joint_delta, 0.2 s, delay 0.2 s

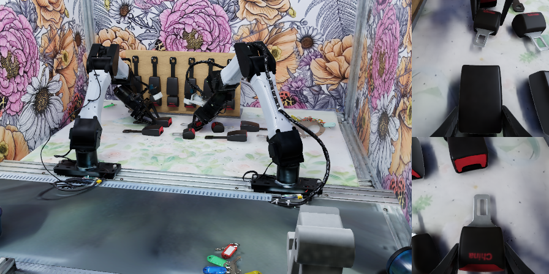R joints 32 133 95 -22 -26 -35, 424 38 21, 16 59 -79, 96 -28 -1, 51. L joints 6 143 109 -66 51 102, 446 215 22, -4 -78 -63, -100 4 2, 47. Camera -1079 -254 595, 91 16 -38, 17 -99 0

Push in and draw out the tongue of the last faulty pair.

R501493485517506510515 L496508509504508504519
